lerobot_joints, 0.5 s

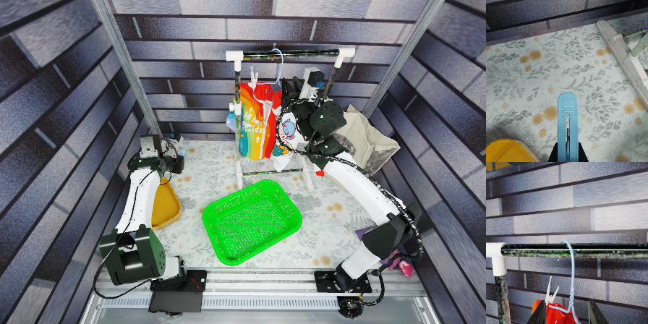R joints 31 97 102 19 10 -3, 460 -63 554, 87 32 38, 35 -94 -2, 35. L joints 12 81 73 -39 19 20, 393 331 239, 69 -18 -70, -26 -96 -2, 12. Camera -107 84 865, 62 -1 -78, 0 -100 2
{"right_j1.pos": 31.3, "right_j2.pos": 96.8, "right_j3.pos": 101.6, "right_j4.pos": 19.2, "right_j5.pos": 10.3, "right_j6.pos": -2.9, "right_grip.pos": 37, "left_j1.pos": 12.2, "left_j2.pos": 80.9, "left_j3.pos": 73.3, "left_j4.pos": -39.3, "left_j5.pos": 18.6, "left_j6.pos": 20.0, "left_grip.pos": 13}

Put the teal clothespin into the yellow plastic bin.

{"right_j1.pos": 31.5, "right_j2.pos": 98.1, "right_j3.pos": 102.8, "right_j4.pos": 19.4, "right_j5.pos": 11.4, "right_j6.pos": -3.7, "right_grip.pos": 36, "left_j1.pos": 21.7, "left_j2.pos": 86.6, "left_j3.pos": 77.0, "left_j4.pos": -49.6, "left_j5.pos": 14.5, "left_j6.pos": 23.4, "left_grip.pos": 0}
